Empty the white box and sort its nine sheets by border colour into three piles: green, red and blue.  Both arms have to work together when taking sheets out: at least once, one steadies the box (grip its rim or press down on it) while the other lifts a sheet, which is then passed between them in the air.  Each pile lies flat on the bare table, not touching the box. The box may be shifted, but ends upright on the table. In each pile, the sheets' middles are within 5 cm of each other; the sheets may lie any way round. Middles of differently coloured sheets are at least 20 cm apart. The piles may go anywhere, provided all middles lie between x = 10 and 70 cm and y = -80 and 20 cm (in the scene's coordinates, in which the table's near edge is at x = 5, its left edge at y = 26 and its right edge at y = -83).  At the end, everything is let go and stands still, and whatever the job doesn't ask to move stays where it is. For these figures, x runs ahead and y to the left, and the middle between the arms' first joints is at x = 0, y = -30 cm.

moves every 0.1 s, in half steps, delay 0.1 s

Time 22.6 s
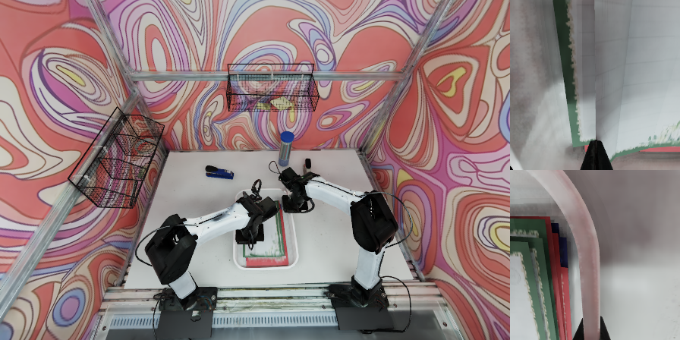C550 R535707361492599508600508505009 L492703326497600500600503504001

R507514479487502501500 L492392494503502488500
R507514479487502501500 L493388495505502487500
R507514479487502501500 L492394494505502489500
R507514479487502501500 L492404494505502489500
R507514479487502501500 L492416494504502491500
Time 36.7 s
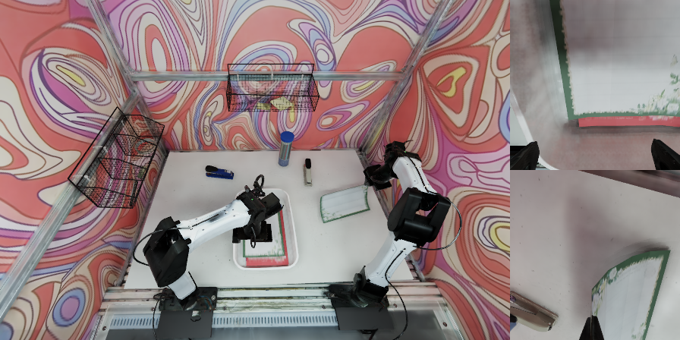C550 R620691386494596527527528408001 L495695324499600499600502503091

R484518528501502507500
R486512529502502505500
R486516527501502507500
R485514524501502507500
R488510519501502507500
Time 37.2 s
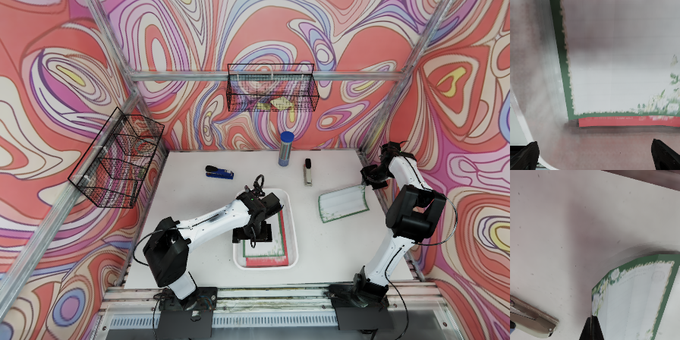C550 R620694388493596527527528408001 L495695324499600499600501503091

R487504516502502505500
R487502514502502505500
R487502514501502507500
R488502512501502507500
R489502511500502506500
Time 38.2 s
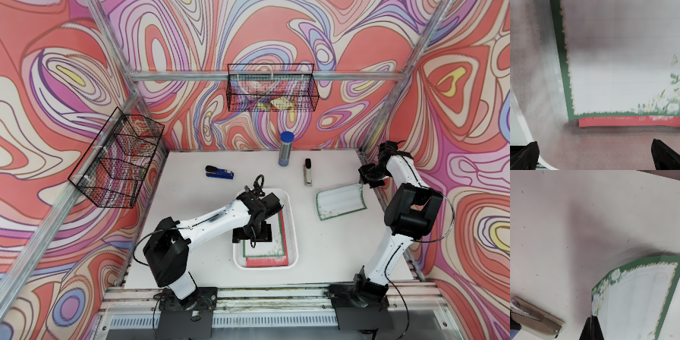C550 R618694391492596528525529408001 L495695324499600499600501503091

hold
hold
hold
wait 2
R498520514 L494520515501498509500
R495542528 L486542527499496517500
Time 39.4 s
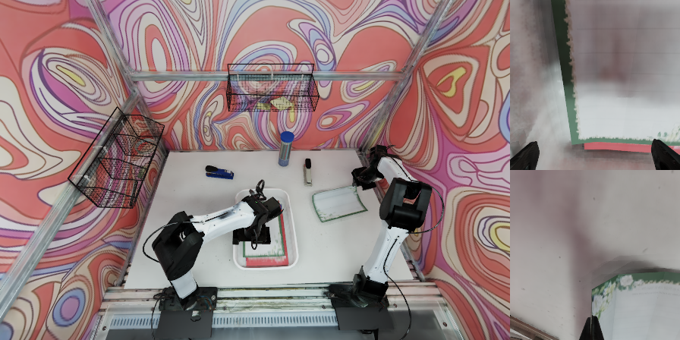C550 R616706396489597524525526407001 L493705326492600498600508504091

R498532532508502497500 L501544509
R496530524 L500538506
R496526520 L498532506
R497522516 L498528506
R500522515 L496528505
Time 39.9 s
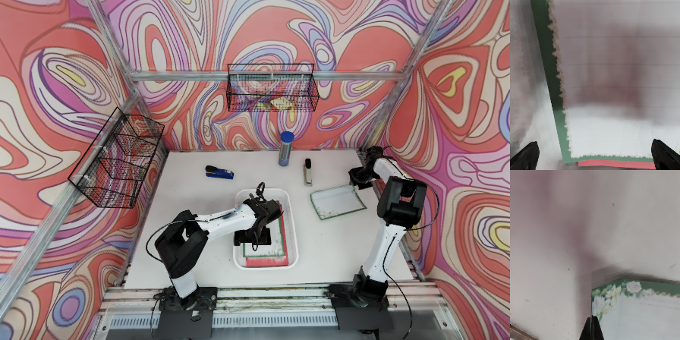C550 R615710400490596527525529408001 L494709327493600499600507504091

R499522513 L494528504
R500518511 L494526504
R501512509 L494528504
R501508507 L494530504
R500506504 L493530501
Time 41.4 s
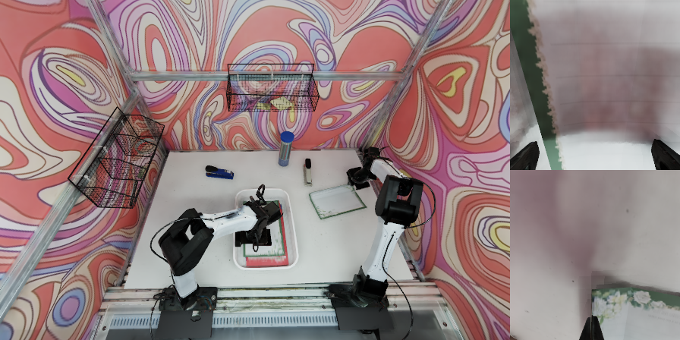C550 R615714403491595528525530408001 L494714328493600500600507504091

R500502496 L491510496
L491510496
L491510496
L491510496
L491510496
L491510496
R499504497497500501514 L495510496498500504496
R498508499497500501507 L497510497
R498510506497500501509 L499510497498500504492
R496512514 L500510496498500506494
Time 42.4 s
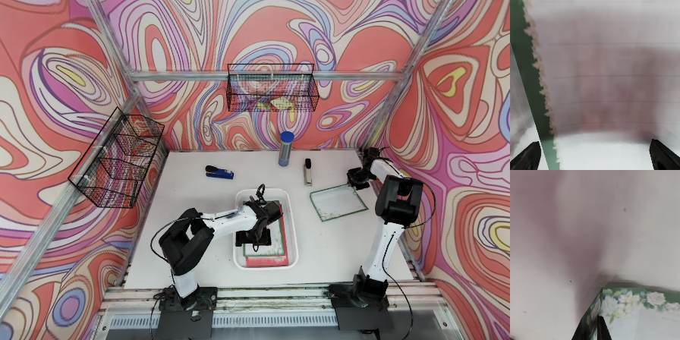C550 R615714402491596528525529408009 L495714328494600500600506504086

R494508519500500500513 L500508494496500509493
R494498526503500499509 L499508493496500516500
R494490530504498500514 L499506491496500520494
R497486533504500500510 L498508490497500523500
R497482533504500500514 L496508490498500525494
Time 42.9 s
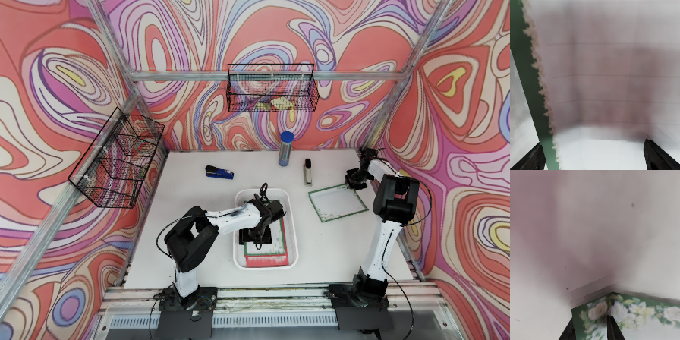C550 R614717404491596526525528407028 L496713329490599499599510504077

R496480531503500499510 L497508488497500527495
R494470526503500499510 L497508488497498527493
R495460522503500499505 L497510488497498527495
R496450514 L497510488495498526494
R496446509 L497510488495498526500
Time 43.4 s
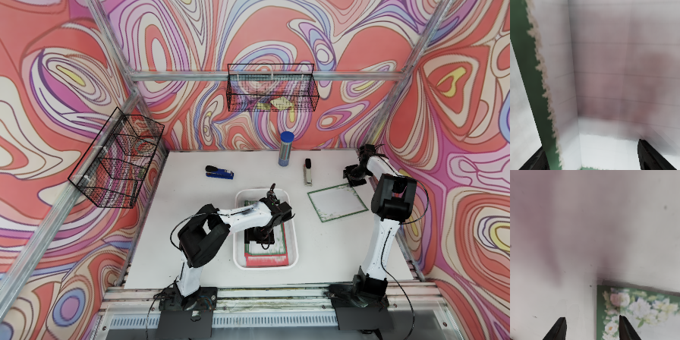C550 R613714407491596527525528408044 L497712329477597499597523504067

R486440498503500499500 L497510488496498524495
R474432489505498498500 L495512487497498523500
R459422483510496498500 L495514487497498518495
R451408477515496495500 L497514488497498516500
R449402476518496494500 L487514486496498514491
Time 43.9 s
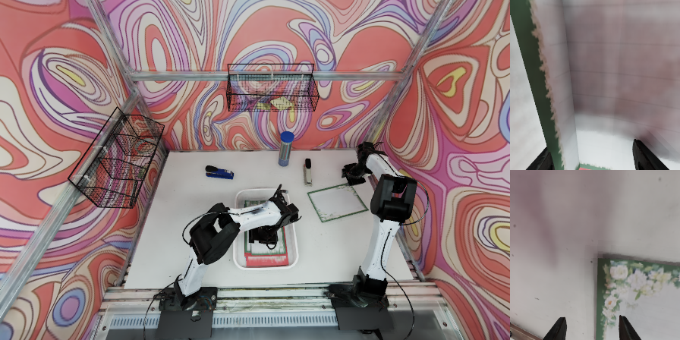C550 R608710404490596524527526407044 L499712329467594499594533503059

R450406479519496495500 L478514486497498512491
R453412482519498495500 L473516486497498507491
R453418482519498495500 L477516484497498503491
R453418482519498495500 L480516485496498498491
R454418481519498495500 L486516487497498492491
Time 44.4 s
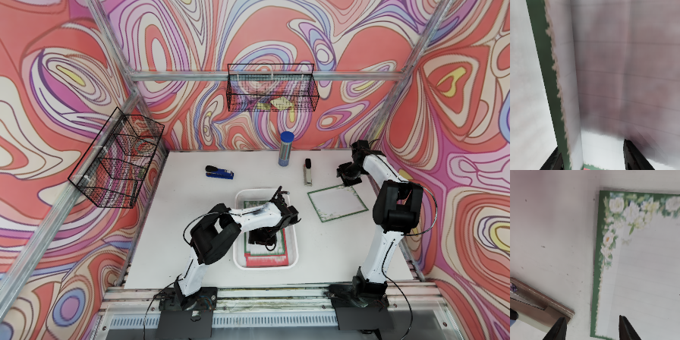C550 R597699397491596528531529410044 L496712329463593499593537503044

R454416481521498496500 L489514491497498486491
R454416481521498496500 L492514492498498480491
R452418480519498495500 L497512492496498474491
R452420480519500497500 L499510493497500471491
R454422476517500496500 L500508494496500468491
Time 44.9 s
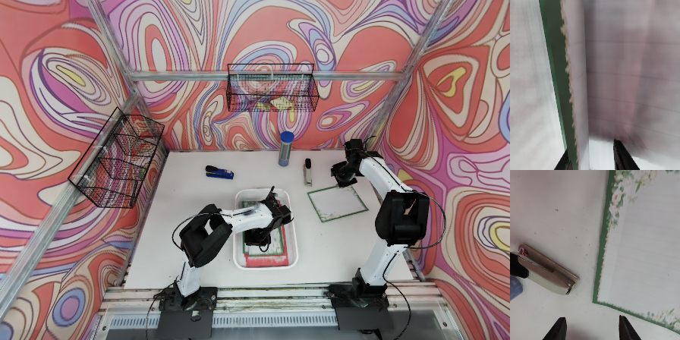C550 R586689391491594534535535413044 L492713328470595499595530505028

R454424470516500498500 L503506493498502469491
R455424468517500496500 L507504494497502466491
R456426466514500497500 L507502494498502462491
R456426466514500497500 L507498494498502464492
R456428466514500497500 L507496494499504467494
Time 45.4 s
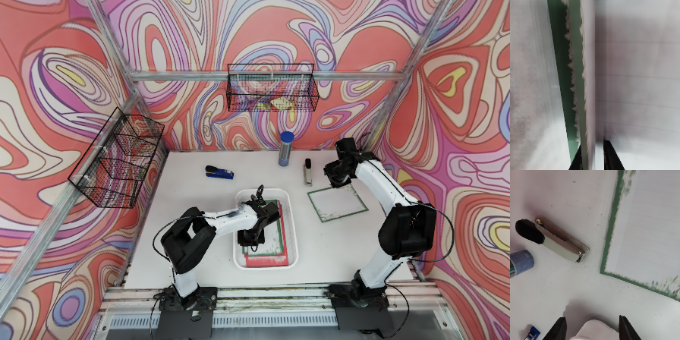C550 R575680385492592539539539416044 L490714328487599499599513506012

R456428464514500497500 L510470496499506476495
R456426464514500497500 L510442496501506483495
R460428466514500497500 L507416494504510491500
R461426468516502498500 L504394495506514496500
R474432480516502498500 L503402497506514496500
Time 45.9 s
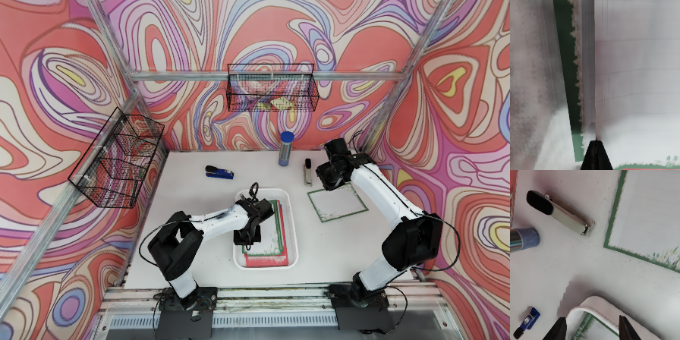C550 R565673378492591541543541419044 L489709328495600499600505504001

R472424479518502499500 L498404495510524502500
R470418479520502500500 L489406489513534510500
R460412472520502500500 L491398492518542514500
R456408471522502500500 L491392496522546514500
R459408469521502502500 L493400506524548515500
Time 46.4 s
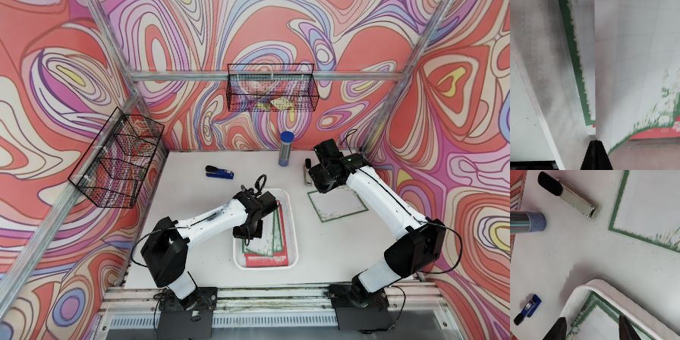C550 R556666372493589545546543422044 L490694329492599507599509489001

R461412468519502501500 L495410513525548517500
R464414467519502501500 L505422524525548517500
R462414467518502499500 L512432533525548517500
R465418466518502499500 L516440539525548519500
R465420466517504501500 L519446543524550521500
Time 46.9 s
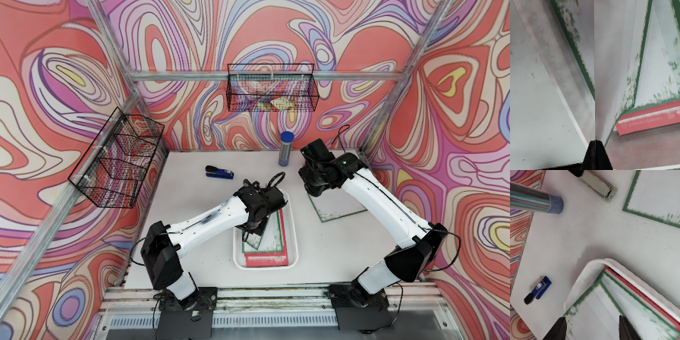C550 R544655365492586550550547427044 L491681333487596524591521464001

R472434473513504499500 L521446542525550519500
R477446477512506498500 L523442542525550517500
R491462490508506497500 L525440543525550517500
R502476496505506498500 L527442544526548515500
R510480502504506500500 L523454533521538511500
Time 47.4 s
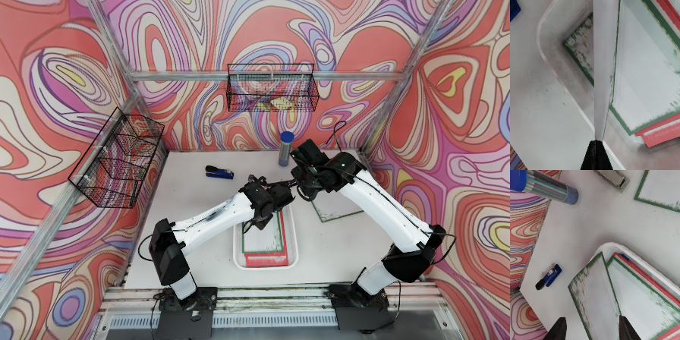C550 R537647360491583554551551430044 L495674341484590539574538444001

R509478504506504500500 L522456529518534508500
R507476505508504501500 L526456526517530505500
R506476507508504501500 L528456527518528503500
R504478506507502503500 L527458524517526501500
R503486503 L523464516513520499500
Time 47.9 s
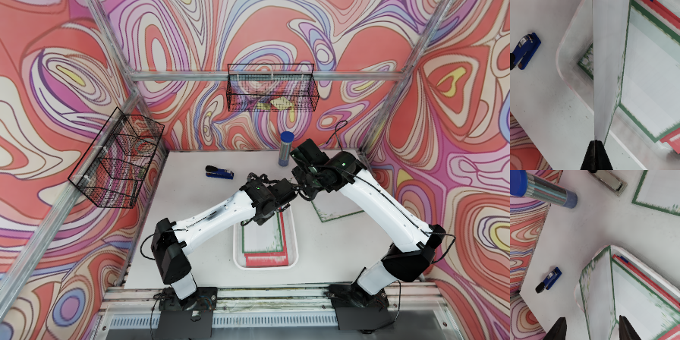C550 R538646360493583556550551430044 L496670346484586548558548434001

R502492501 L524464515514518497500
R500494500 L524464515515516495500
R500494500 L525464517515516495500
R500494500 L525462517515518495500
R500494500 L522464514513514495500
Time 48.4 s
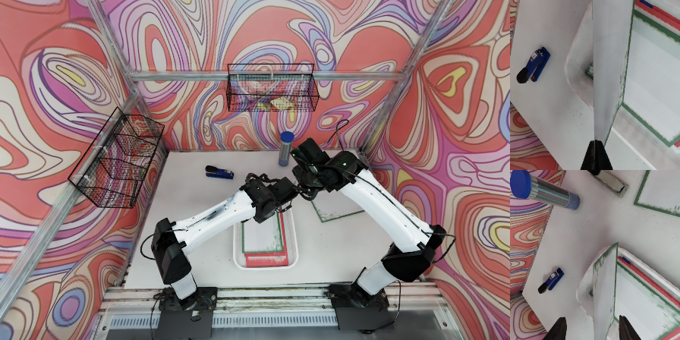C550 R538645360493582556550552430044 L498669348485584553550553431001

R500494500 L519466510509510493500
R500496500 L518468508508506491500
R501496498 L517470505508504491500
R499496497 L516472503508504491500
L516474503508504491500
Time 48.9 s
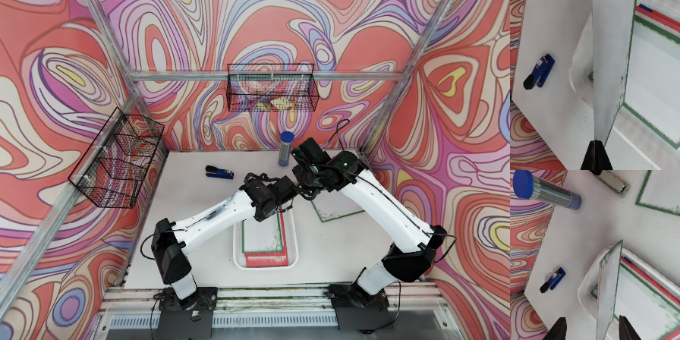C550 R538644360492582557549553431044 L498667350486582555546554430001

L514476504507502490500
L511480500506502492500
L505484498504500495500
L502488496
L496490498
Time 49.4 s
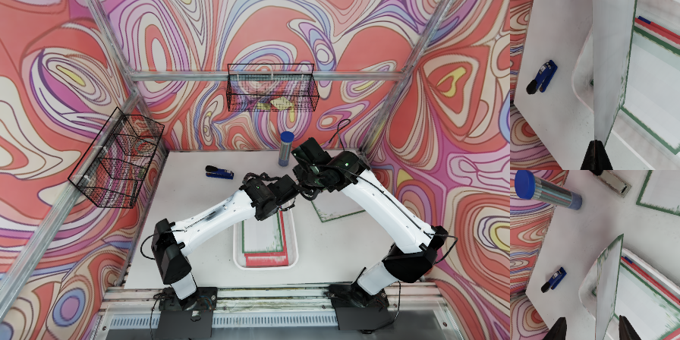C550 R538644360492582557549553431044 L501665350490581557547555431001

L494494498
L494496498
L496500498
L496502498
L496504498
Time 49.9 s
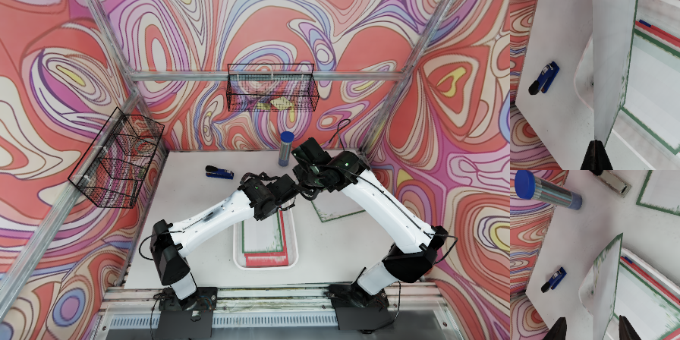C550 R538644360492582557549553431044 L501664350491581558547555431001

L498504499
hold
hold
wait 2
R498522514
R496542529498502499500
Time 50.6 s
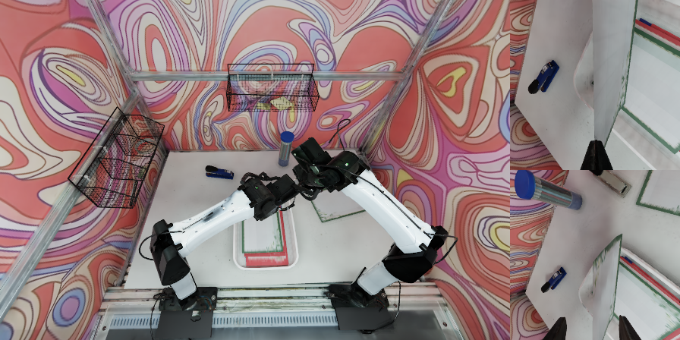C550 R538644360492582557549553431044 L500664350490581558548555431001

R493556538
R490554544
R487536536502496501489
R485522526502494501489
R484510517502494501461
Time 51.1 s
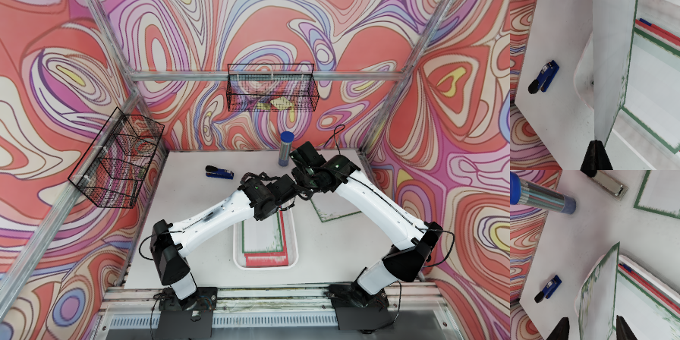C550 R539652365494582557548552429036 L500664350490581558548555431001

R489512511500496500467
R491514507498496499487
R493514506
R493514506
R496512505
